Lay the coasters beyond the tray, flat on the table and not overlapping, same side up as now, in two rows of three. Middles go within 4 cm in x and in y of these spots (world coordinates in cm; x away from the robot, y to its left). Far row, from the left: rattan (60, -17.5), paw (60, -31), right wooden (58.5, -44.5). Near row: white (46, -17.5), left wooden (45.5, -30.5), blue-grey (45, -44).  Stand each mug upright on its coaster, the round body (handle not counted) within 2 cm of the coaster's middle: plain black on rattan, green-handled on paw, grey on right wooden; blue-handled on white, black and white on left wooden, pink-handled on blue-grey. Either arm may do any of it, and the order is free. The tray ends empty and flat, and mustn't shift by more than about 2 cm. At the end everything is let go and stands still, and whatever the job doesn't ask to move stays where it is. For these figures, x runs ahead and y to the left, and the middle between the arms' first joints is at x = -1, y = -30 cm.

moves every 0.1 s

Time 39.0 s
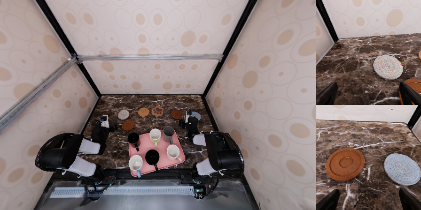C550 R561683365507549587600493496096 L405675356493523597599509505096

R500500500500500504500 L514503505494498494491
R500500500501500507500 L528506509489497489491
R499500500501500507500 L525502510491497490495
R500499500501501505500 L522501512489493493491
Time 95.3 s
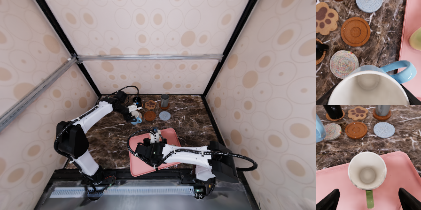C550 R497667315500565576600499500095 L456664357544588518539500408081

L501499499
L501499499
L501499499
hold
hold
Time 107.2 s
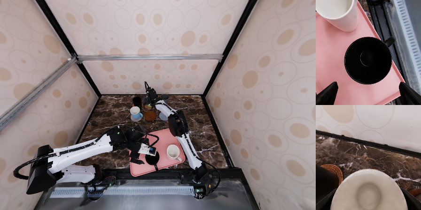C550 R481678417477562575596500529095 L484668291546588487474500403095

R506487478
R513478468497498498500 L503506500
R516460467498498499500 L506513500
R516448473501497501500 L508517501
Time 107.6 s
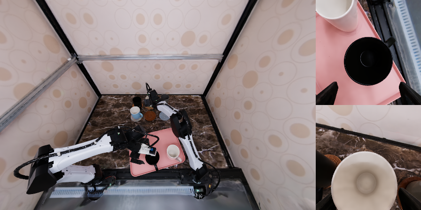C550 R485675410477565573595499531095 L484669291546588487474500403095

R521451478500496501500 L511520500
R529462482497496499500 L513519501
R537473484494495497500 L515518501
R531487484492496496500 L512513502
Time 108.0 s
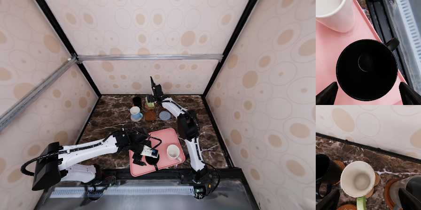C550 R492660409473561575594501533095 L487675290545588486472499404095

R532491478491495496500 L513512501501497499500
R532491474491494496500 L515512500501497499500
R536488471490494496500 L516515499501497500500
R529487475492495496500 L512513501501497500500
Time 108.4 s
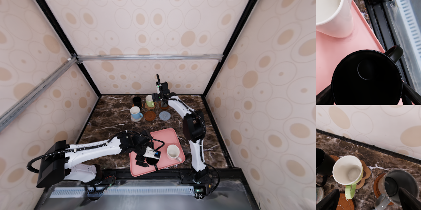C550 R500656407472563572593500537095 L490677289546587485471499404095

R531489474492495496500 L511513501501496501500
R532495468491494496500 L512513500502496501500
R537498464489493496500 L514515499502497501500
R530499469490494497500 L511512501502497501500
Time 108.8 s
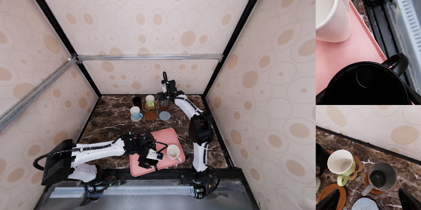C550 R513650404471565570592498539095 L494681287546587485471499404095

R529498466491494497500 L506508503501497501500
R528503460490493497500 L503504505502496500500
R532507454489493496500 L502503505502496500500
R524504461491494497500 L502503505502497500500
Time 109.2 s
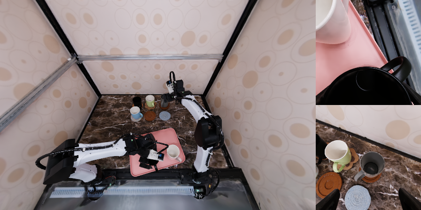C550 R521648398470567567590498543095 L495682287546587485472498404095

R523506459491494498500 L501503504502497501476
R521510455490493498500 L501503503502497501476
R524514448489493497500 L500503502501498501484
R519511456490494498500 L500503502501499501484
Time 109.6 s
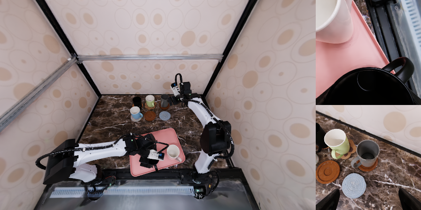C550 R530647390469570565589497546095 L495682287547587487474499403087

R516511454490494498500 L500502502501500501484
R513514450490494498500 L500502502
R516520442488494498500 L500502502
R513517451489495499500 L500502502
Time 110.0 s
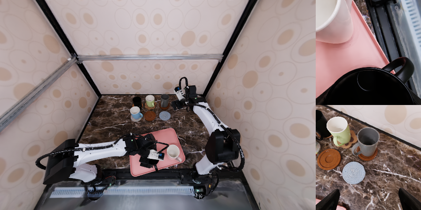C550 R537648378468572562587496550095 L495682287547587487474499403087

R510516451490494499500 L500491502
R508519448490494499500 L500480501
R508523439488494499500 L500470501
R506519449489495499500 L500469501
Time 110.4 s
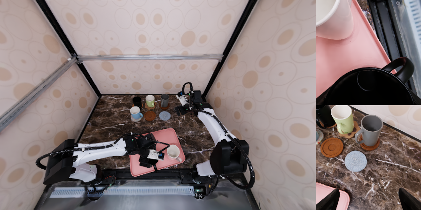C550 R541650369467574559585495553095 L494681288543589488475499403087

R504517449489495499500 L504464505500498496490
R503521446489495499500 L504461510500495494490
R504526437487495499500 L504457514500493494490
R502522447488496500500 L506459513500494493490
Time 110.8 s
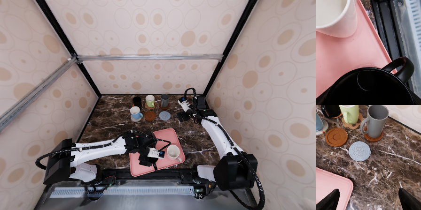C550 R543651358467575558583494555095 L493678289540591489477498403087

R500520448488496500500 L504462525500491492490
R499523445487495500500 L502467534500489492490
R499527436486495500500 L500469543500487492490
R499523445487496500500 L503471534501490492490
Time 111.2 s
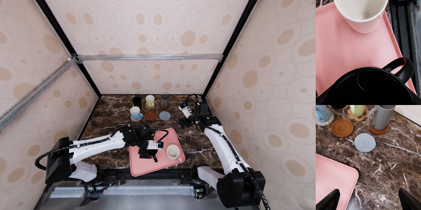C550 R544653345466576556581493558095 L492673300543590495490499400087

R497522445487496500500 L505475534501491493490
R496524443486496500500 L504477535500491494490
R495528435485496499500 L504477544500489494490
R495525444485496500500 L504476536500491493490
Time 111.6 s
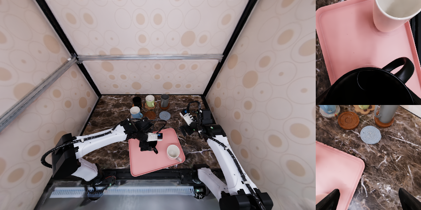C550 R545654335466577555580493560095 L491673310542591499500499400087

R494524444485496499500 L504475535501491493490
R493526442484496499500 L504474536501491493490
R492528434484496498500 L503474544501488493490
R495525444485497498500 L503474537501490493490
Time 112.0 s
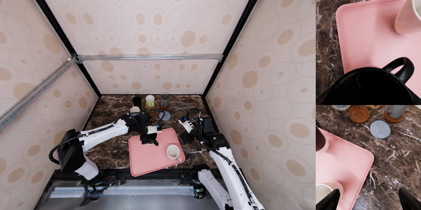C550 R542655322464577552576492565095 L490672323542590505512500401087

R497525444484499498500 L502474536501490493490
R497526443483499497500 L502474537501489494490
R495528436482499496500 L502473544502487493490
R499527445482501496500 L502474537502489493490
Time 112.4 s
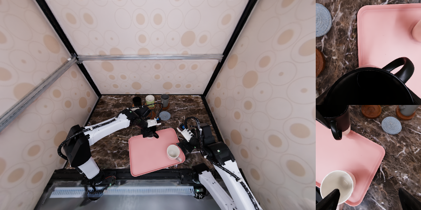C550 R538655309460578549572493569095 L489671334542590510523500403087

R501525446483502495500 L500474537502490494490
R503526447482503494500 L501474538502490494490
R502525445483502493500 L501474541502489494490
R508524452485506493500 L500474538503490494490
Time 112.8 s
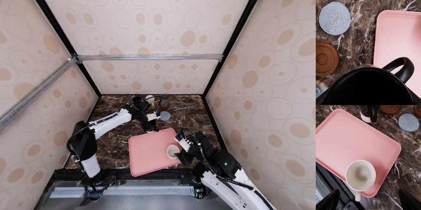C550 R533656295455580540565498576095 L488670345541590514534500406087

R513527469486510491500 L500475532502492494490
R517529485489512491500 L501476526502494494490
R518530494491512490500 L501476523502495494490
R515529494492508490500 L501476519503496494490
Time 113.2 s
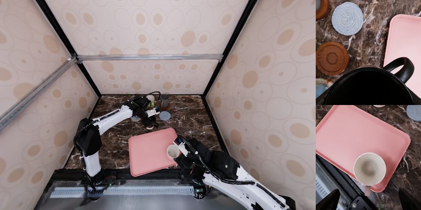C550 R532660291458583538568502573095 L487670351539590517539500408087

R511525493494505492500 L501475517503496494490
R509523494494503492500 L502475516503497494490
R509522494495502492500 L503475517503497494490
R509520495495502493500 L502475517503497494490
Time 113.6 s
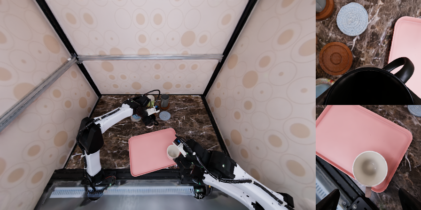C550 R532662291459583537569502572095 L487670355539591518542500409087

R508521495495502493500 L501476517503497494490
R509519494495502493500 L501476513503498494490
R510517494495502493500 L502475510504498494490
R510516493495501492500 L503475508504499494490
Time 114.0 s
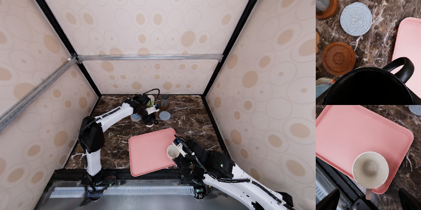C550 R531663291459583537570503572095 L486670356538591518543500410087

R511516493495501492500 L504475507504499493490
R511516493495501492500 L504475507503499493490
R512516493496502492500 L504475507503499493490
R511514493496501493500 L504475507504500493490
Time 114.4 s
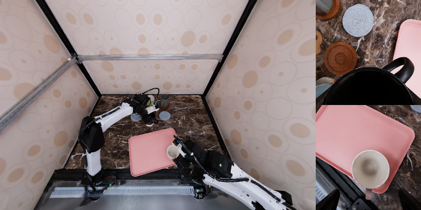C550 R532665291460584536570502571095 L486669357538590519544500410087

R510510494497501494500 L504479504503500494490
R508506497497501496500 L504485500502501496490
R505504498498501497500 L504486499502501496490
R502502499 L503487499502501497490
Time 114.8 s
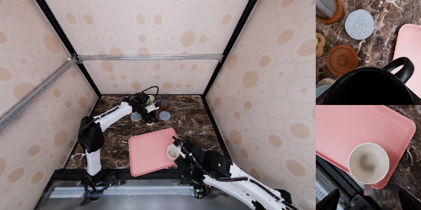C550 R534667290465587534571500571095 L487666358542589520545499411087

L502489500
L501493500
hold
L500502500
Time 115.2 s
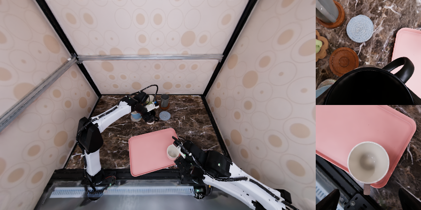C550 R534668289466588534571500571095 L487663358543588521544500410087

L499503500
L499503500
L500503500
L500503500
L499503500
L499503500
L500503499
L500502500
L500503500
L500503500
L499507513
L498512526
L496518539
L495526544
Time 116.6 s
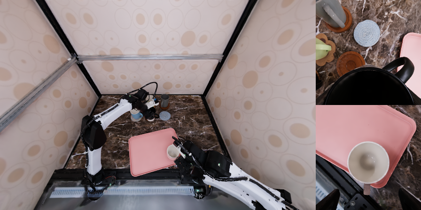C550 R534668289466588534571500571095 L487663367544586524546502411087

L494528535497501502490
R496508503 L496530530497502502490
R494517506 L498531527497503501490
R491525510 L500532522498503501490
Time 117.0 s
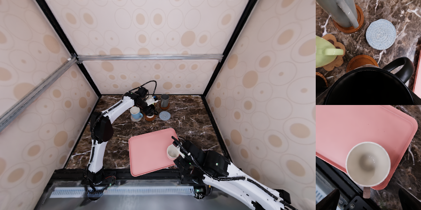C550 R534671290467588533571500570095 L485670378543587524546502411087

R488527512 L499536517497503501490
R482523516502499502500 L499536509497502501490
R478520519503498503500 L502533507
R477516521503498504500 L503524505
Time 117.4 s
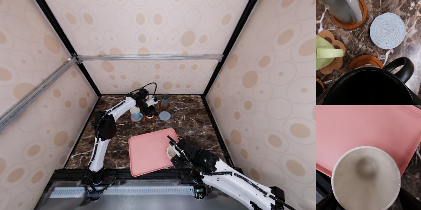C550 R530680294469590532571500570095 L485677381542588523546501411087

R477514521503499505500 L503520503
R482507515503498505500 L501520500
R487501509504498504500 L500520499498502500490
R492496506503499504471 L500520498497502500490
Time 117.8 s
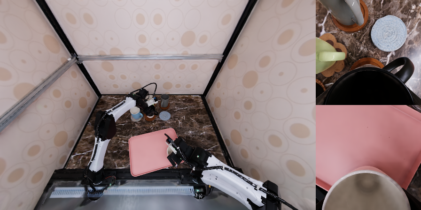C550 R526683298467589533571500570095 L485677382543587524546502411087

R496497503502499503471 L500519498497502501490
R498498501501499501484 L500515499497501501514
R498498501502499501487 L499511499498501500509
R499481501502500501487 L493494497499500500507
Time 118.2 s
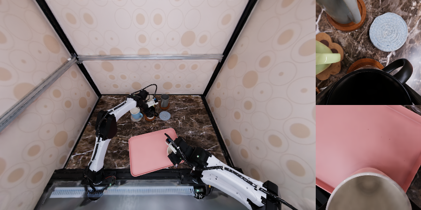C550 R526683298466588533571501571079 L486680382544587523544501410095

R499464502501500501487 L485482492
R498456513 L474469485498496502500
R496455525 L466455479498493501500
R497469535 L459455474499487501500
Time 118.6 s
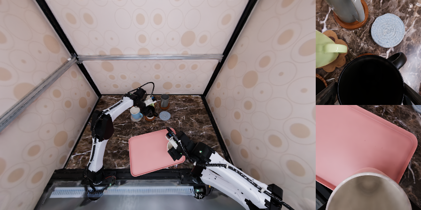C550 R525672304467587535573500569079 L481673380545586524547501412095

R496482537500497499490 L456463473499483500500
R494486533501495501490 L460480475498482500500
R489484537503494503490 L460491479498480501500
R486479543506494505490 L458496481499479501500
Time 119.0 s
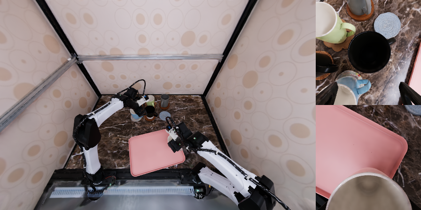C550 R527672314472591530573500568079 L469665372544585530559499419095

R485478545506495505490 L458496482500479501500
R485479547506496505490 L456493483501478501500
R486479547506496505490 L455491484502477501500
R487480546506496505490 L456495483502478501500
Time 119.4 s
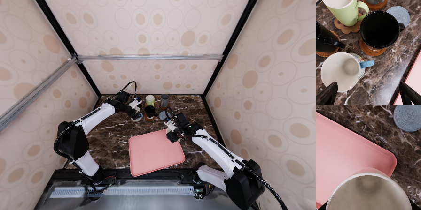C550 R525670325471591531572500569079 L459664366540584537570498429095

R487480547506496505490 L455497482501477502500
R487480548505497505490 L454499481501477502500
R488480546505497505490 L456500482501478502500
R488481546505497504490 L455501481501477502500
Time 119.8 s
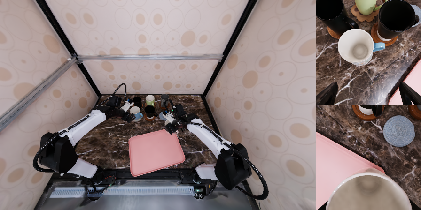C550 R523668341470590531572500570079 L446662359532583546584498445095

R489482544505497504490 L455501481501477502500
R489483542504497504490 L457502481500478502500
R491485529503498504490 L468503487500483502500
R492486522503498504490 L472503489500486502500
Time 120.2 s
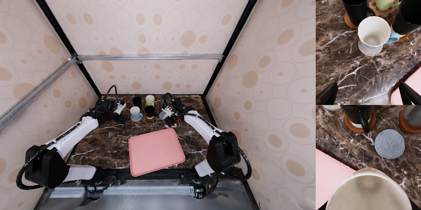C550 R521667352469589532571499570079 L436661354525581552591498459095

R493486517503498504490 L475504490499487503500
R493487518503498504490 L473505488499488503500
R494487517502499503490 L475503489499489503500
R494488515502499503490 L478504489499490503500
